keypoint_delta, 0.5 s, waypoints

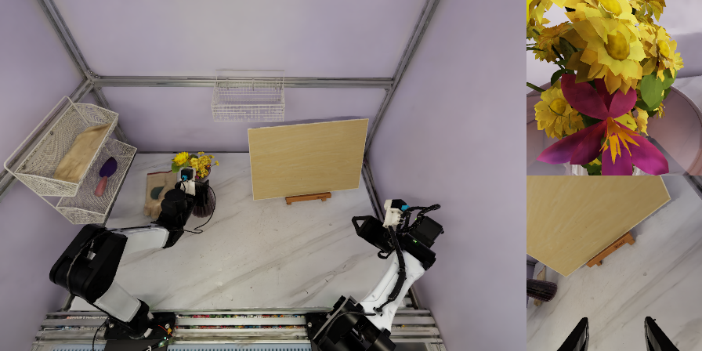R 313 690 367, -29 57 77, 80 59 -13, 49. L -233 731 557, 16 21 97, 99 3 -17, 63. Camera 902, 1 78 63, 100 -1 0

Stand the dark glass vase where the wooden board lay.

R500500501497498500504503498 L522465422477457511508463500
